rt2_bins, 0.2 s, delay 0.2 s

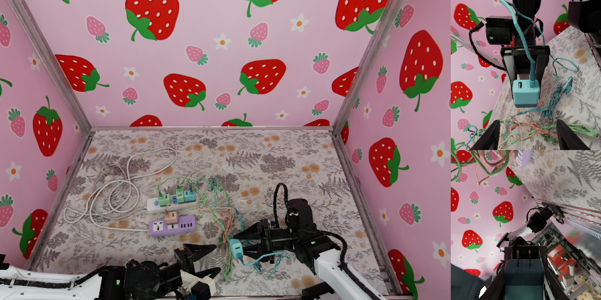R 142 -95 168, -3 98 -21, -66 -18 -73, 39. L 93 -23 192, 44 -88 -19, -65 -16 -74, 62. Camera -126 -54 887, 65 0 -76, -1 -100 0

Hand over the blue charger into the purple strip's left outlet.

0 128 128 128 128 128 128 255 131 115 127 128 128 128 88
